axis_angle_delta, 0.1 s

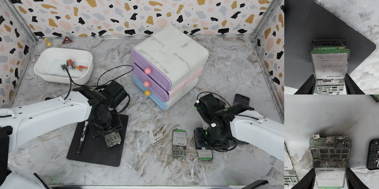R 185 -220 20, -2 -1 -100, -2 -100 1, 50. L 226 131 39, 2 -2 -100, 41 -91 3, 50. Camera 7 -5 697, 50 3 -87, 3 -100 -2

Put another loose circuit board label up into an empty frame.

right position: 0.3 -0.8 3.1; rotation: -0.03 0.07 -1.00 7.5; gripper: 3.9
left position: 0.0 0.0 -1.0; rotation: 0.37 0.74 -0.57 1.1; gripper: 0.8
